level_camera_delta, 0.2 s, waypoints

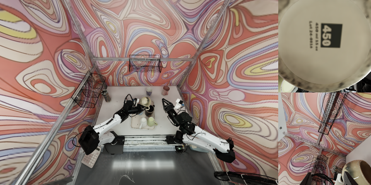R 201 525 346, -41 -13 90, 26 93 25, 46. L 64 665 353, 91 28 31, 30 -95 -2, 16. Camera 903, 0 77 63, 100 -1 0

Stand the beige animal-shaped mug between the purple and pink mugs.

R500500500500500500499 L515455506509503486484
